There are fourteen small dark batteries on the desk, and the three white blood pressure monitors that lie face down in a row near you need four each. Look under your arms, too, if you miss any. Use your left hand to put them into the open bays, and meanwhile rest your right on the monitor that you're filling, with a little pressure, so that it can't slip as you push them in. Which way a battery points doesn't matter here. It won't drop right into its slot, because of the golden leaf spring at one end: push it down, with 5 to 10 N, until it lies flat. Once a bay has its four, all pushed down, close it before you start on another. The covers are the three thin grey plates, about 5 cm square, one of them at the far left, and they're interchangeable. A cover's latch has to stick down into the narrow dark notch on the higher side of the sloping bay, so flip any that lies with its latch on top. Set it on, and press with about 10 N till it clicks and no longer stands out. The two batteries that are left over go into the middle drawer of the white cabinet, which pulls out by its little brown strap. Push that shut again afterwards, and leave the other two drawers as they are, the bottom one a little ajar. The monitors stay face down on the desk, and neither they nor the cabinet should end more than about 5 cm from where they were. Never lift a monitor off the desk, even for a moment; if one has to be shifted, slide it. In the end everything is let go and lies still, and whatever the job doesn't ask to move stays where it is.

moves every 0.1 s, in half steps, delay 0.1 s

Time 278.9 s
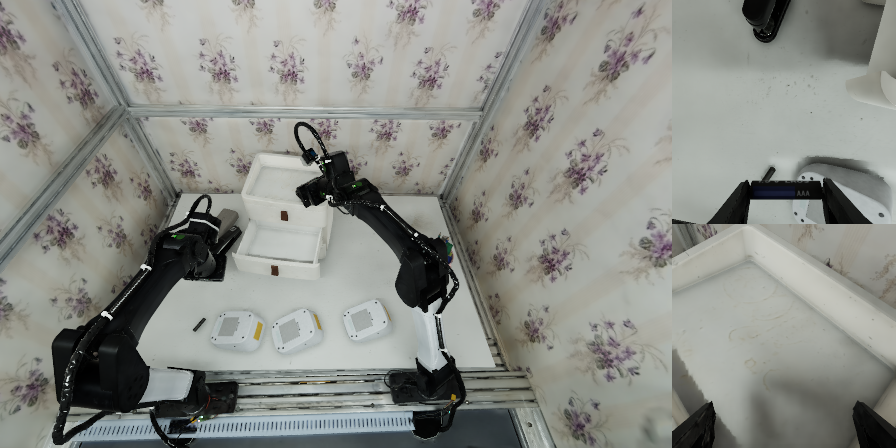C550 R483655414452556568578493562089 L415684351482594529598518504045

R593818380388514442500 L587444558495620520490
R593818380388514442500 L591444555495620520490
R593818380388514442500 L595444556494620519490
R593818380388514442500 L598444555494622519490
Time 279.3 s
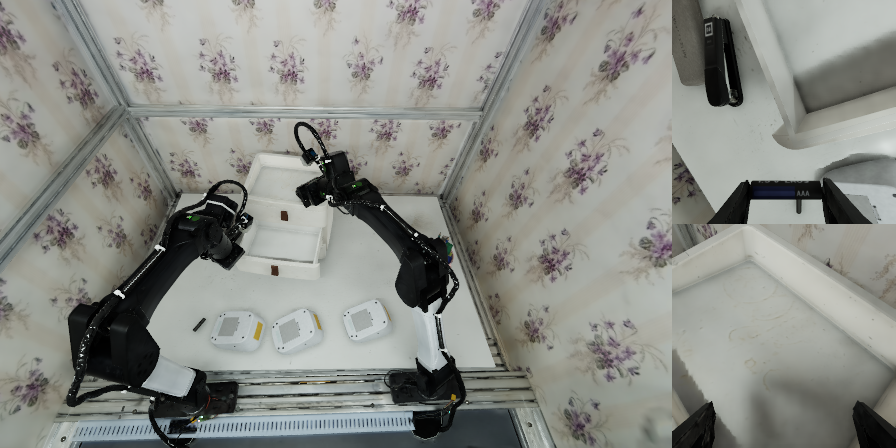C550 R483655414452556568578493562089 L429677363491593535579528445044

R593818380388514442500 L602446564496620519490
R593818380388514442500 L608446570499620518490
R593818380388514442500 L594482569504602514490
R593818380388514442500 L579518563506584510490
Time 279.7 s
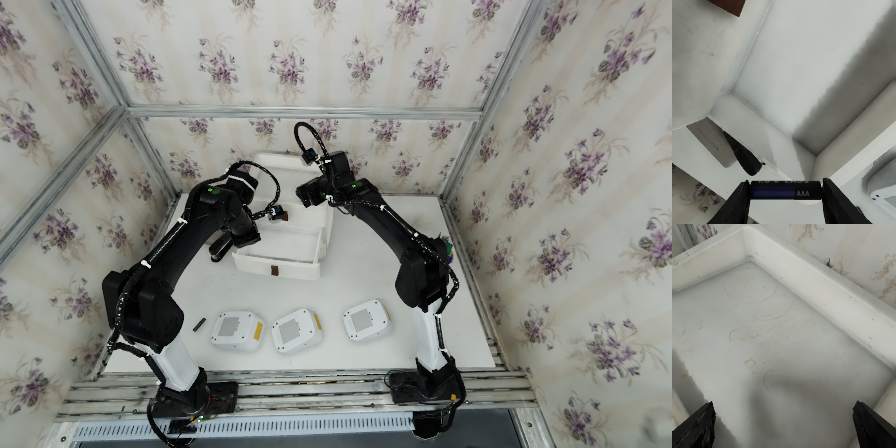C550 R483655414452556568578493562089 L442671375501593536540532414044

R593818380388514442500 L552556543505560507490
R593818380388514442500 L543568542508542502490
R593818380388514442500 L532576534507528499490
R593818380388514442500 L527582529506522497490
